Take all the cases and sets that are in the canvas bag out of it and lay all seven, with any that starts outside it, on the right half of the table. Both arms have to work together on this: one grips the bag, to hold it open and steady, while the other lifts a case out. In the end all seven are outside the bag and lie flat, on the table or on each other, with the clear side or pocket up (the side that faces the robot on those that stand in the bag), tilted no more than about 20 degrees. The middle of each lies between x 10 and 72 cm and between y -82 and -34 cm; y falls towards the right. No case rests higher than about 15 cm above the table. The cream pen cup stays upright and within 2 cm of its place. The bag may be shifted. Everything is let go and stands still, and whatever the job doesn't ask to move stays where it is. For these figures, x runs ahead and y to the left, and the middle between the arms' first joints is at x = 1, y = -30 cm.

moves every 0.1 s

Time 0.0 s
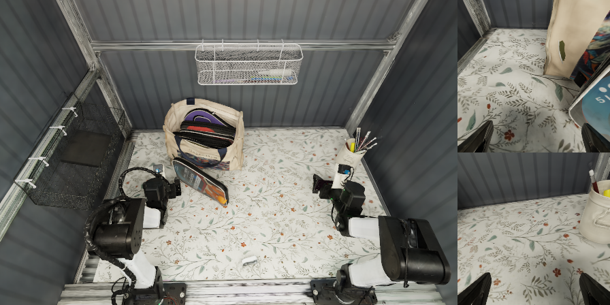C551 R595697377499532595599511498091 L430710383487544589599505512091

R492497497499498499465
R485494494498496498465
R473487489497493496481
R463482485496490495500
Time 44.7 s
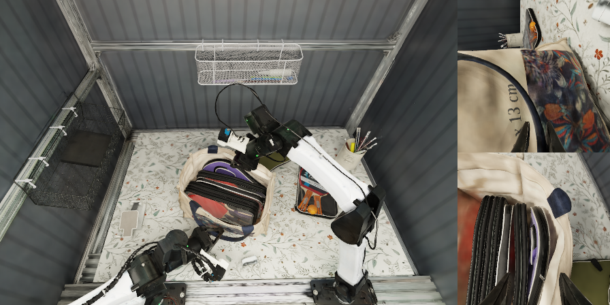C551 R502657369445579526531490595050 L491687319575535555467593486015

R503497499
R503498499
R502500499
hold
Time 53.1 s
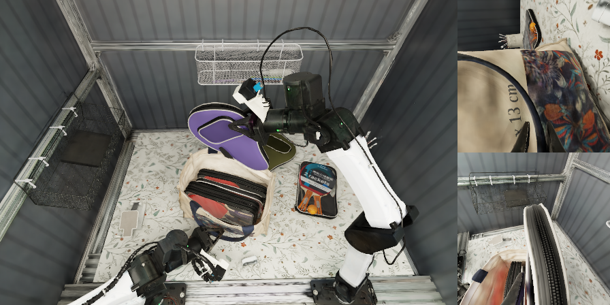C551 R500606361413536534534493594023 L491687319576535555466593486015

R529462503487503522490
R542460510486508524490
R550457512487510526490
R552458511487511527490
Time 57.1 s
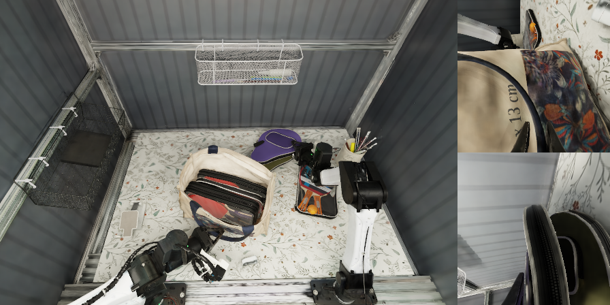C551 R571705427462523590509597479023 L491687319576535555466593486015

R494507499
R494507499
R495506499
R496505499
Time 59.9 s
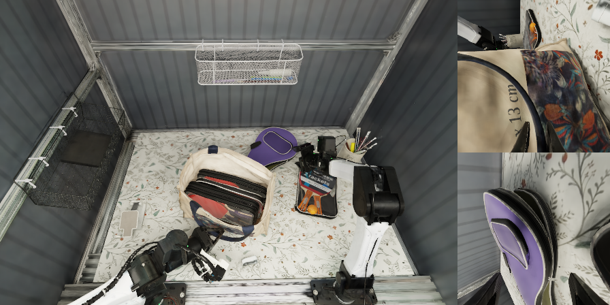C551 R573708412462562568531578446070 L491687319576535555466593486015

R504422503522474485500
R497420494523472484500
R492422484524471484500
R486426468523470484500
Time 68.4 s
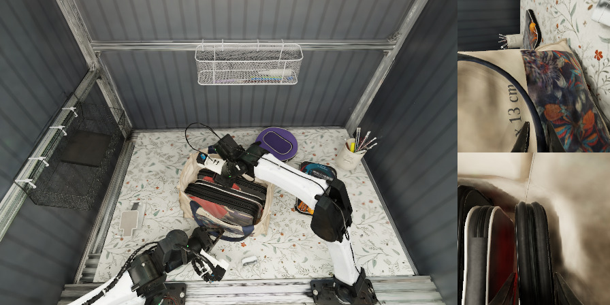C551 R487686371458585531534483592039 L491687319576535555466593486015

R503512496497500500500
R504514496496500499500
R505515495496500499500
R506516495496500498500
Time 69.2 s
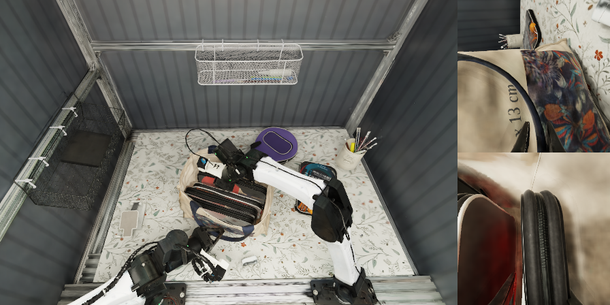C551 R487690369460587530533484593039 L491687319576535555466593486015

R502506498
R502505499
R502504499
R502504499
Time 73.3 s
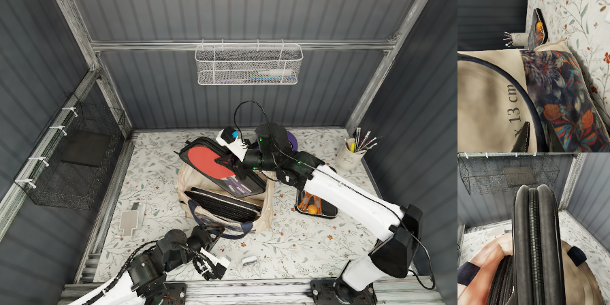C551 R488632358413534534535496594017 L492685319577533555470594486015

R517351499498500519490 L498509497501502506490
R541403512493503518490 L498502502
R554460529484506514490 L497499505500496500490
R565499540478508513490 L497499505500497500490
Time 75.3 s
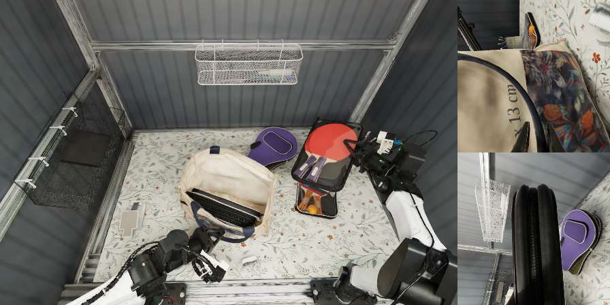C551 R598653381456517588533595498017 L492687318576536553466593486015

R528524502497515518490
R524531505495516518490
R522538507494517518490
R517546505497514514490
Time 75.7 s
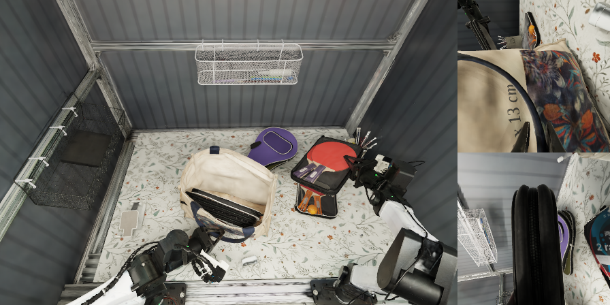C551 R604671379467525591514597479017 L492687318576536554466593486015

R513548503502510509490
R509545504508506504490
R506537507513503500490
R505522512517500496490
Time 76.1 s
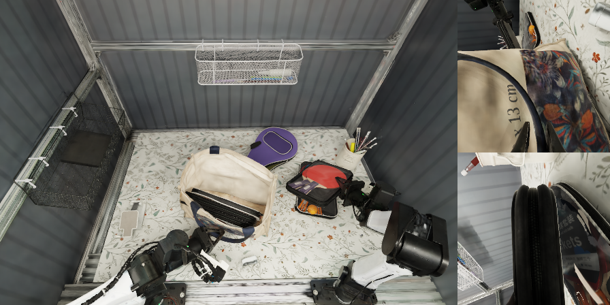C551 R605703375473534590500593465016 L492687318576536554466593486015

R505510515520499494490
R504505513517499495490
R502509508512500497490
R502507505507500499490
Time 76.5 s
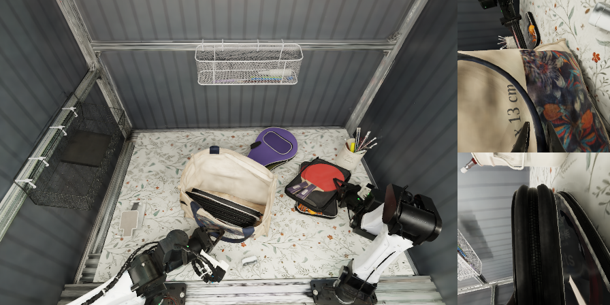C551 R606708378473523593506597478016 L492687318576536554466593486015

R502506504504501501490
R502504503
R501502503
R501502502
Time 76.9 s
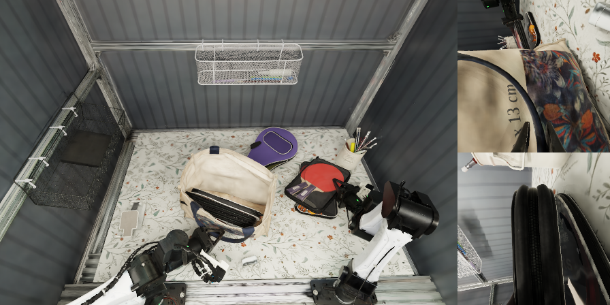C551 R606709378473521594507598480016 L492687318576536554466593486015

R501502502
R501502502
R501501502
R502501502
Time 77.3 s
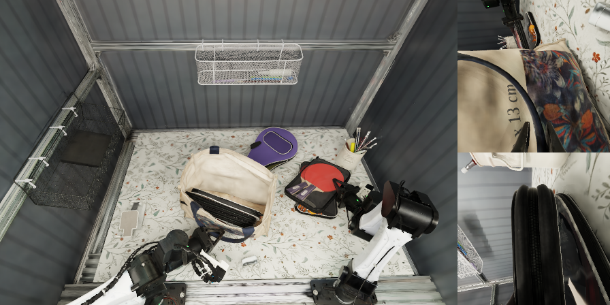C551 R606709378473520594505598481016 L492687318576536554466593486015

R502501502
R502501502
R501500502
R502500502
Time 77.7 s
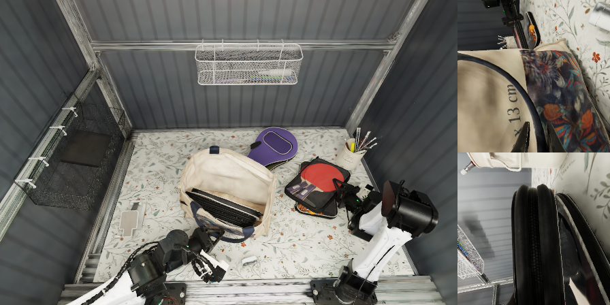C551 R606709378473520594504598480016 L492687318576536554466593486015

R502500501
R502500501
hold
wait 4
R500500501497500498540
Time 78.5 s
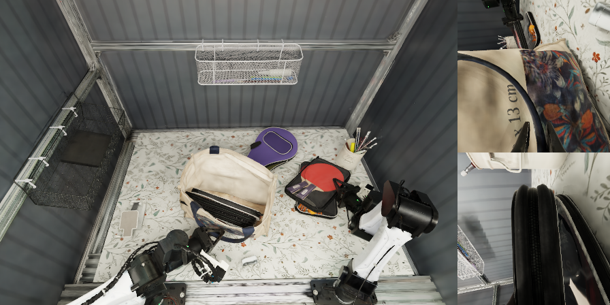C551 R607709379474521594504598480021 L492687318576536554466593486015

R500501502494500498540
R499500501488499495529
R496497501485497493500
R496500493481496492500
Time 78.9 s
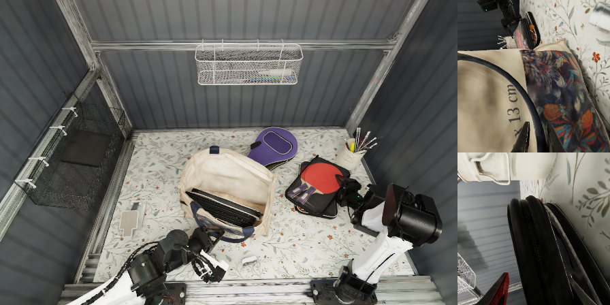C551 R609710380478533592505594467055 L492687318576536554466593486015

R496503485478495491500
R498505473479495493500
R498505465481494494500
R499493464489492496500
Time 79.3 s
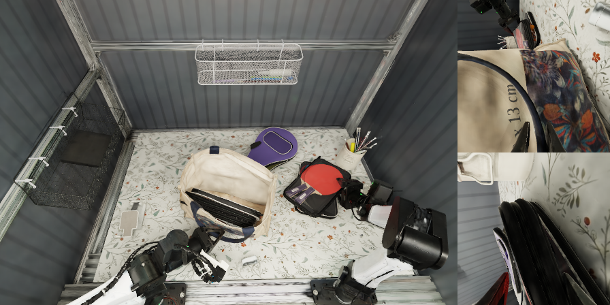C551 R610711373481554582510584447055 L492687318576536554466593486015

R500480466496491496500
R495461479504482492500
R489450489510473489500
R482448494512467487500
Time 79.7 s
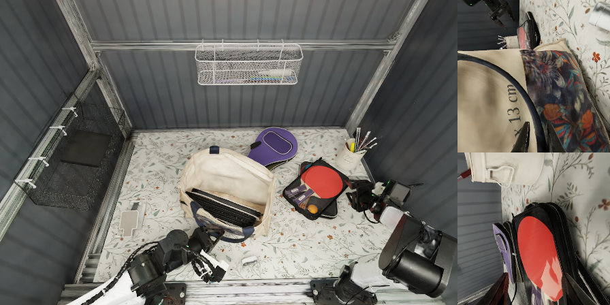C551 R614702367481556581519583447055 L492687318576536554466593486015

R476452491512464486500
R462455486512462486500
R454454483513462485500
R441455478514462485500
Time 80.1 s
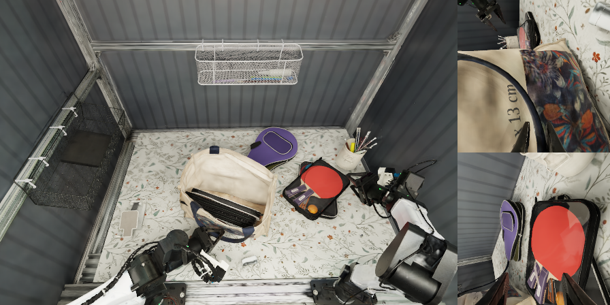C551 R610687366466554578549580466055 L492687318576536554466593486015

R432456474514462485500
R424458472514462486500
R424458471514463486500
R426459470514464486500
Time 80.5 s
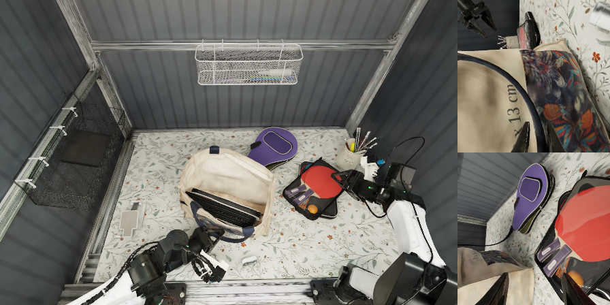C551 R589675360451553569570571495055 L492687318576536554466593486015

R428460470514465486500
R431462470514467486500
R434463470513469485500
R436464471513470485500
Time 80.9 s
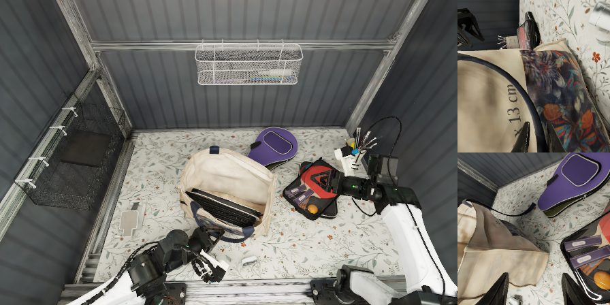C551 R567663353438554556576558529055 L492687318576536554466593486015

R438465472513471484500
R439470475513472484500
R439474479512473484500
R439483487511474484500
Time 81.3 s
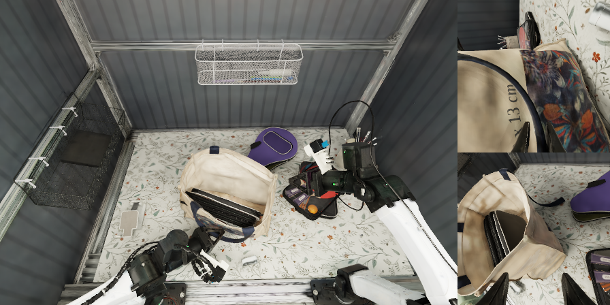C551 R545652347432559543571540558055 L492687318576536554466593486015

R438488492511475484500
R437494498511475484500
R435496502512475485500
R433500507512475486500
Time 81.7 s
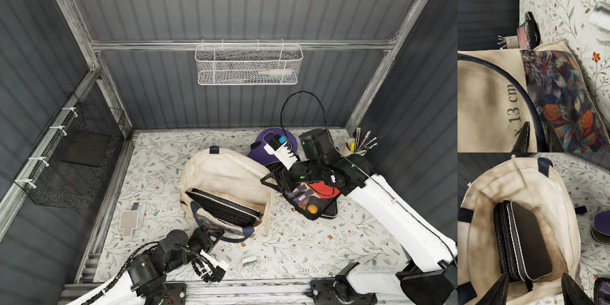C551 R523650348433567531558522578055 L492687318576536554466593486015

R431504508512475486500
R440504507511477488500
R449503504510479490500
R465501500507483493500
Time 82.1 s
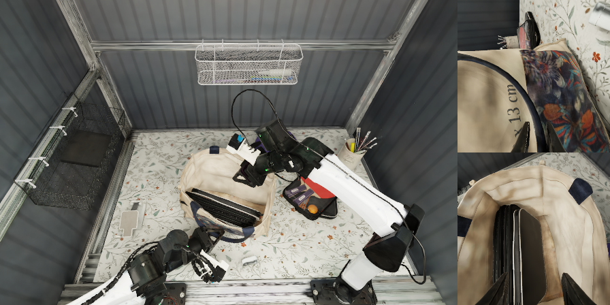C551 R503652353437574525543507590055 L492687318576536554466593486015

R473499498506485495500
R482500495503488496500
R487501493502490497500
R491501491500492499500
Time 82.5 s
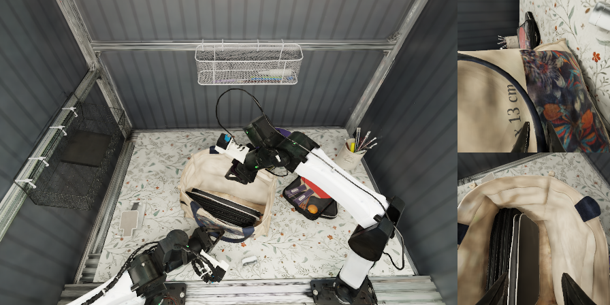C551 R498652355439576524537501593055 L492687318576536554466593486015

R494500490499493500500
R494499491499494501500
R494498492499494501500
R493499492499494502500
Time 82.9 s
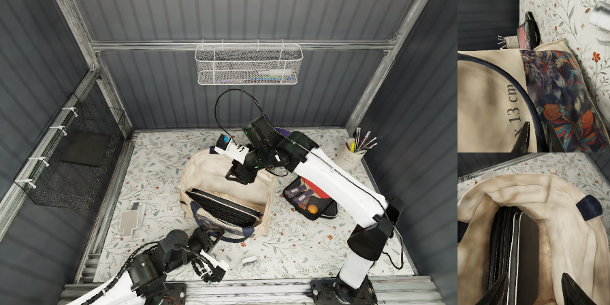C551 R498652355440577524537500593055 L492687318576536554466593486015

R493499492499494502500
R494499492499494502500
R495500493499495502500
R496500495499497502500
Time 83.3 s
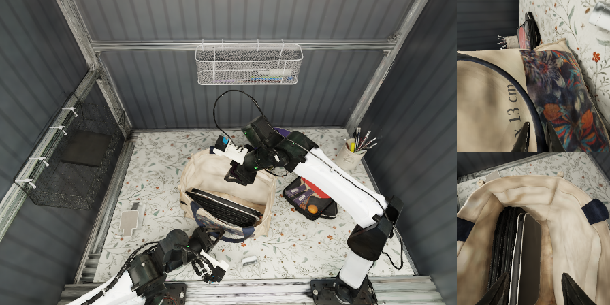C551 R497652353439576522533500594055 L492687318576536554466593486015

R497500497
R498501499
R499501500
hold
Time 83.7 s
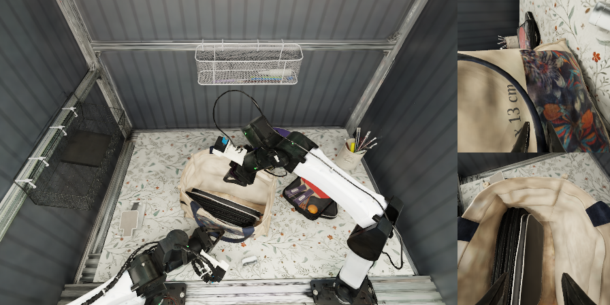C551 R496652353437576520531501595055 L492687318576536554466593486015

hold
hold
hold
hold
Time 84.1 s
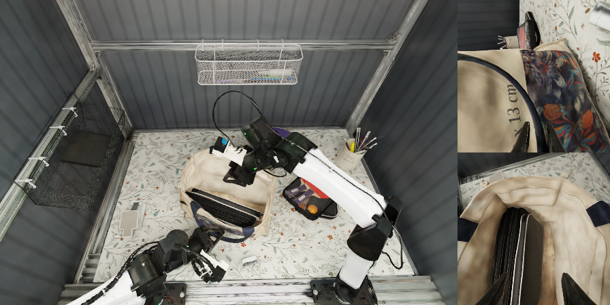C551 R496652353437575520531501595055 L492687318576536554466593486015

hold
R493511500502503496491
R485524499504505493491
R485526500504506493495
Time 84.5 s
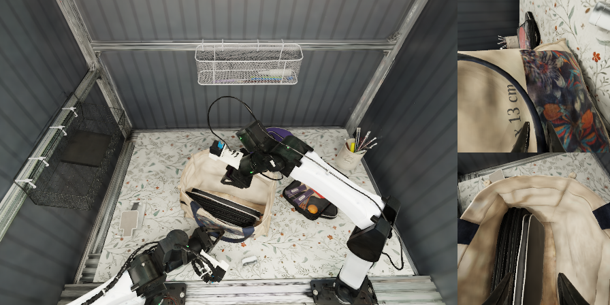C551 R494654351439576521531499595047 L492687318576536554466593486015

R483533505505508491500
R483536512506511490500
R485529512506510492500
R486534511506510492500
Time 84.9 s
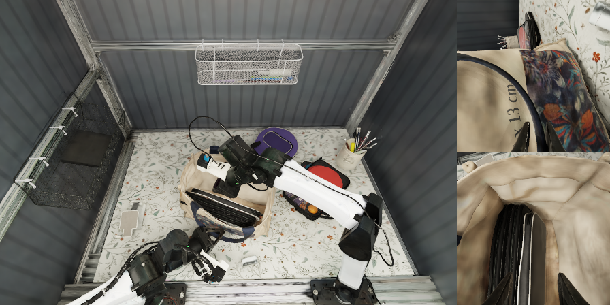C551 R487665349447581526534493594046 L492687318576536554466593486015

R488536512506510492500
R492539513506509494500
R496541513504507496500
R501536513503506498500
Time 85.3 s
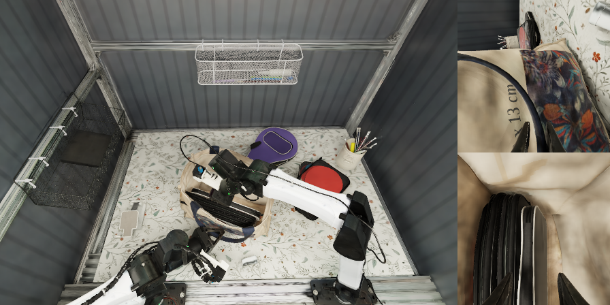C551 R485677350453583529537489592046 L492687318576536554466593486015

R500527514504505500500
R498519513504504501500
R499519512503504500500
R502517510501504499500
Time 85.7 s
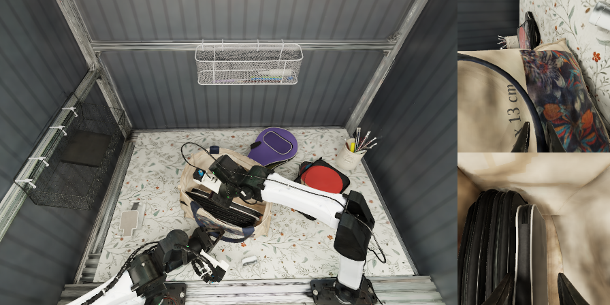C551 R483682351452582532539487591046 L492687318576536554466593486015

R504516510501504498500
R507513515500504497500
R510511519500504497500
R511510523500503496500
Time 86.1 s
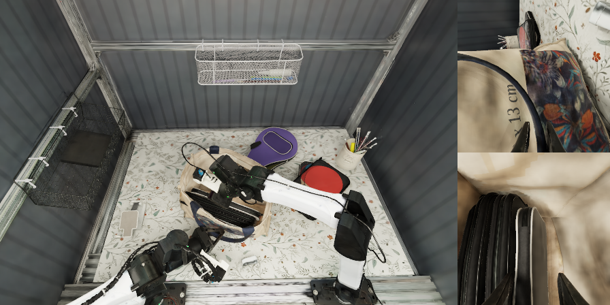C551 R483682352450581532539488591046 L491687318576536554466593486015

R512510528500503496500
R513510530501503495500
R514512529500503494500
R513514525500502494500
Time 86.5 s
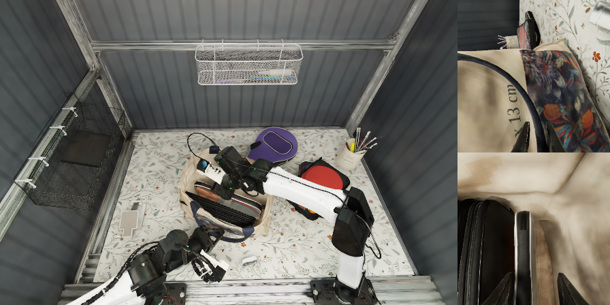C551 R485680359450579535541487590046 L491687319576536554466593486015

R512515523499501494500
R512517521498501494500
R511517520498500494500
R509514513497500494500
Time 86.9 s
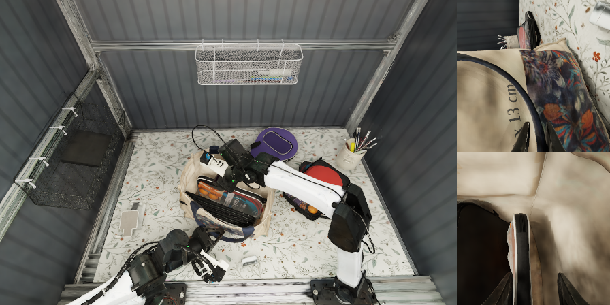C551 R487680366450579536542486589046 L491687319576536554466593486015

R508510508497500494500
R507499505497500494500
R507489504497500494500
R507480504498501495500
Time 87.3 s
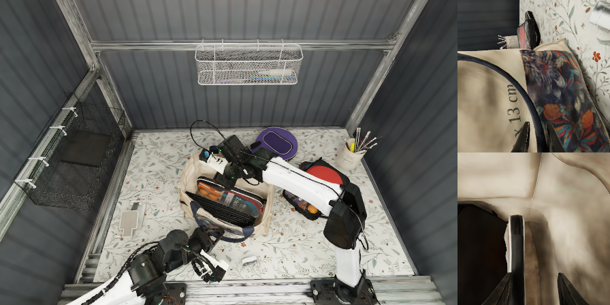C551 R487677367452580535541486590046 L491687319576536554466593486015

R508475503498501496500
R509485501498501496500
R510498501498501495500
R510509501497501495500
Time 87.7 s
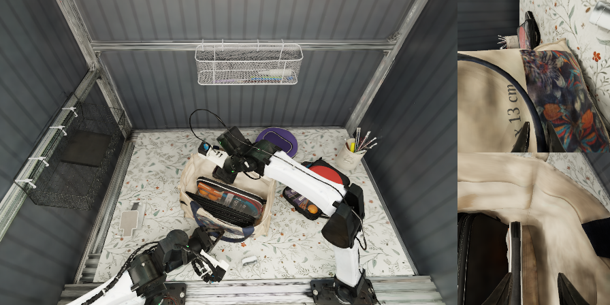C551 R487670367452580535541486590046 L491687319576536554466593486015

R508509502498501495500
R507507503498501496500
R506507504499501497500
R505504504
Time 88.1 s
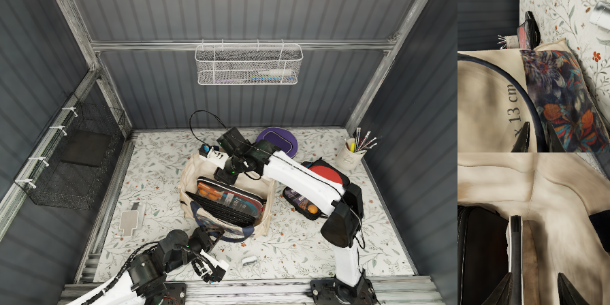C551 R489672367454582533541486590046 L491687319576536554466593486015

R503500504
R501498502
R500498501
R500498501
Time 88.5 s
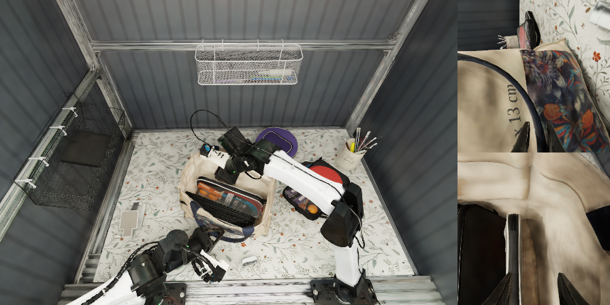C551 R489672367454583533541486590046 L491687319576536554466593486015

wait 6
R492502492498501499500
R485505483496502497500
R486515482495503496500
R488526480494502496500
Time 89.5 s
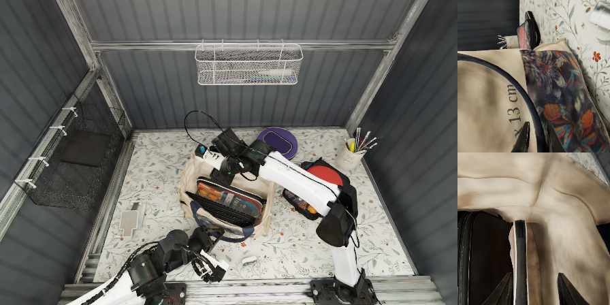C551 R485672365455583533541486590046 L491687319576536554466593486015

R497537486494501496500
R502541494495501496500
R501534498496501498500
R498525501498500500500
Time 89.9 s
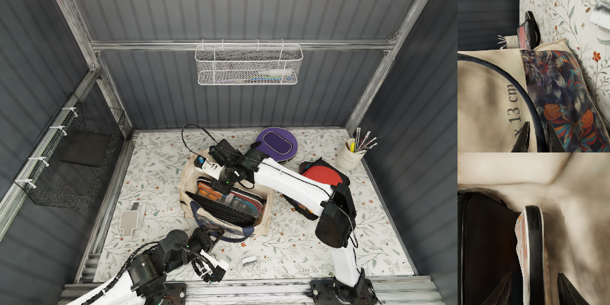C551 R486683362460587529540489591046 L491687319576536554466593486015

R497521502498499501500
R498523501
R498522499497498500500
R499521499497498500500
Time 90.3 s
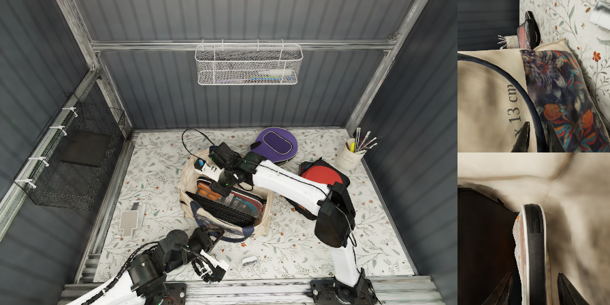C551 R485687362459587529540489591046 L491687319576536554466593486015

R498518499497498500500
R499518498497498500500
R499518497497497500500
R499519496496497500500
